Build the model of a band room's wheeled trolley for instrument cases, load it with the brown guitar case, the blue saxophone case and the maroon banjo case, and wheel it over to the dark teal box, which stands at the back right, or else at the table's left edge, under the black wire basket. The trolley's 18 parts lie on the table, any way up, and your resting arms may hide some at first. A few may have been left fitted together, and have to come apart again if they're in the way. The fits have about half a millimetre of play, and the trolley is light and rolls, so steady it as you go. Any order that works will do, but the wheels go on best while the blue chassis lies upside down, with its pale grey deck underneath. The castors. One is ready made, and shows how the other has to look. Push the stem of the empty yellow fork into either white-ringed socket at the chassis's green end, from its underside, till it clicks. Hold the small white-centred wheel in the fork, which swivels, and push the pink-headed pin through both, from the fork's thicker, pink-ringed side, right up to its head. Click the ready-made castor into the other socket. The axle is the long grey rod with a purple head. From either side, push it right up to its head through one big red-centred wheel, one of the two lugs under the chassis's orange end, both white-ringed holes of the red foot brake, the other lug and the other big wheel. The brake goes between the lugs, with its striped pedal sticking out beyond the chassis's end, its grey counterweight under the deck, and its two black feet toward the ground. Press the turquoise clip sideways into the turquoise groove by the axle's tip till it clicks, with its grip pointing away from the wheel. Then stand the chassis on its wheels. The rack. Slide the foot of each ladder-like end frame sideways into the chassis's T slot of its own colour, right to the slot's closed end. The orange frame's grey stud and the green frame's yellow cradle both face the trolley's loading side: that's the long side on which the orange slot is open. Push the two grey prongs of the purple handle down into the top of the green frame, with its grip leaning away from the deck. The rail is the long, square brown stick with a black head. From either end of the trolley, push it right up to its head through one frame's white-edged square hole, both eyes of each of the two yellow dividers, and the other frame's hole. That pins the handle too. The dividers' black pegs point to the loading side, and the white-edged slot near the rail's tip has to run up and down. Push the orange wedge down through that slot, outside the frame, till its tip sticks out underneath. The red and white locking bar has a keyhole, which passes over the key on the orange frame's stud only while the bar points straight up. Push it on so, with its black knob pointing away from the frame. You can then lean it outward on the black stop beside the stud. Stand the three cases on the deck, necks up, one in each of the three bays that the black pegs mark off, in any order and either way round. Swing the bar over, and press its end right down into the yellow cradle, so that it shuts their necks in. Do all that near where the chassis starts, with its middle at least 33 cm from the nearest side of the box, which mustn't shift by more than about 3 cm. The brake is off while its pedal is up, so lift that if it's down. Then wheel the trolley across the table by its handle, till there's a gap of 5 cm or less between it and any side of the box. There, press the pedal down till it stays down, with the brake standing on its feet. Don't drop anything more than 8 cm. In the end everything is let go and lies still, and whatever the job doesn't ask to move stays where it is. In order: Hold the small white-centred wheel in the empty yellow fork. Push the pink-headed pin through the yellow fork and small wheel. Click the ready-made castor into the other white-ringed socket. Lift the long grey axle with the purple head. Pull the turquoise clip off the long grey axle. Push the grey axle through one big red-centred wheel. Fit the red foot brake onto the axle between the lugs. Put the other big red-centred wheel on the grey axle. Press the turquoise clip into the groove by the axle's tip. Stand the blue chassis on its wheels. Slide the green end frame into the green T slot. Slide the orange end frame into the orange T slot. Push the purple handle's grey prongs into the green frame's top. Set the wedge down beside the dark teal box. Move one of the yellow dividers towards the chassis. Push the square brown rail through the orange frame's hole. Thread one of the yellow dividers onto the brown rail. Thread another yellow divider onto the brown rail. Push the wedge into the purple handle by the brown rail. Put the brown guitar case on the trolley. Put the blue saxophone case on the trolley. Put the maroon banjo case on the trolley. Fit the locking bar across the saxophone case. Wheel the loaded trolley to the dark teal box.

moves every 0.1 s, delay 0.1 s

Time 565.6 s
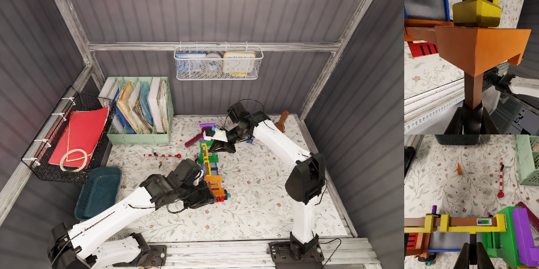C551 R506674365430570492489501599007 L506676312567574506573432510017

L499502498
L499501498
L499501498
L499501498
L499502499
hold
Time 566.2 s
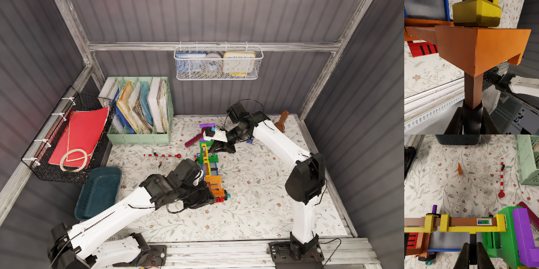C551 R506674365430571491489502599007 L506676312567574506573432510017

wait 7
L499501500
R499500499499501500494 L499500501501499500490
R499499499
R498499499
L499500503
L499500505
L499500508
L499500510
L499500512502499501490
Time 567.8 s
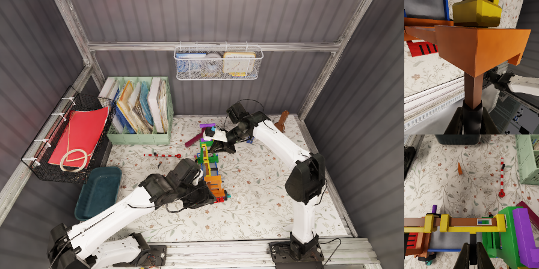C551 R506674365430571491490502599007 L506675312568573504572432510017

L500500513503499501490
L500500514503499501490
L501500515503498501490
R500498498 L501500517503498501490
